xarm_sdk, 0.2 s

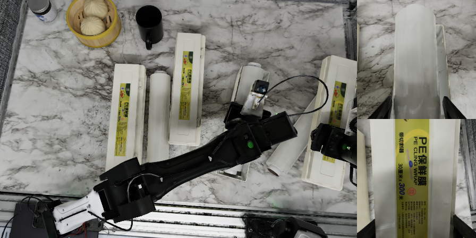R 251 -375 155, 33 -8 -94, -22 -98 0, 83. L 337 -180 83, 67 -14 -73, -19 -98 0, 62. Camera 143 -1 780, 21 2 -98, 7 -100 0
right.set_servo_cartesian([251.3, -375.3, 155.1, 179.8, -20.1, -12.5])
right.set_gripper_position(755)
left.set_servo_cartesian([336.9, -180.0, 83.4, 179.7, -42.9, -11.0])
left.set_gripper_position(567)

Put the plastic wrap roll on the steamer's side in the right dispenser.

right.set_servo_cartesian([251.2, -375.4, 155.1, 179.8, -20.1, -12.6])
right.set_gripper_position(635)
left.set_servo_cartesian([332.9, -185.7, 88.3, 179.1, -43.2, -11.6])
